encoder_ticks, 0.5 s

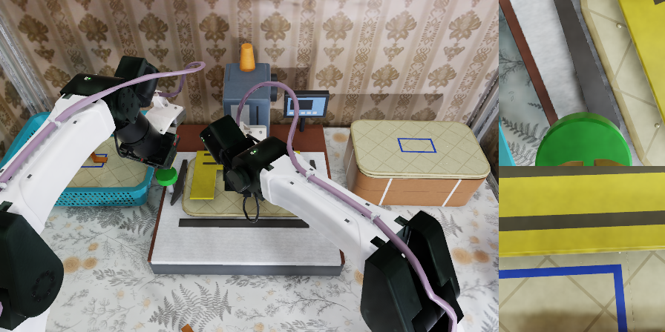R joints 38 136 126 -48 27 33, 488 11 122, 64 -5 -77, -3 -100 4, 51. L joints -15 125 124 -68 3 8, 490 190 168, 34 -13 -93, -35 -94 0, 0. Camera 8 -4 704, 66 3 -75, 2 -100 -2
2484,3600,3476,1502,2356,2429,51,1877,3471,3462,1275,2086,2145,0

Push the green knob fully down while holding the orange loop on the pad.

2473,3629,3473,1579,2329,2398,41,1877,3471,3462,1275,2086,2145,0
